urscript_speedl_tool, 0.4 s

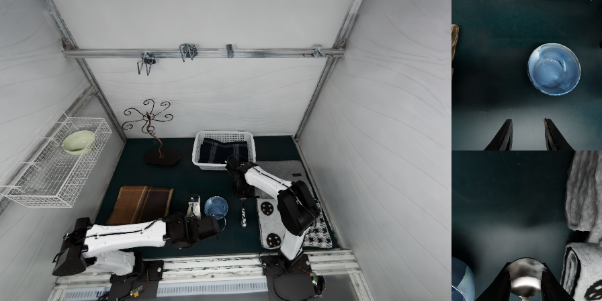R 95 832 426, 7 99 10, 100 -6 -1, 32. L -100 758 280, 7 80 60, 100 -9 0, 32. Camera 899, 1 76 65, 100 -1 0

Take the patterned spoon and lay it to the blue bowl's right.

speedl(in_tool([-0.006, -0.004, 0.098, 0.03, -0.05, -0.06]), a=5) # right
rq_move(204) # right
speedl(in_tool([0.030, -0.254, 0.015, 0.16, -0.04, -0.76]), a=5) # left
rq_move(180) # left
